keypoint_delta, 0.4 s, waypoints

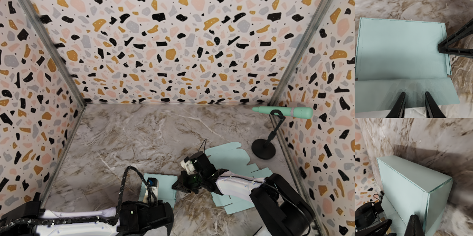R -18 807 298, -77 63 2, 63 77 -4, 0. L -85 787 225, 18 80 57, 98 -15 -11, 24. Camera 859, -1 76 65, 100 1 0

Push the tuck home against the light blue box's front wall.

R502506497504506499505505498 L500501500495502500504500499
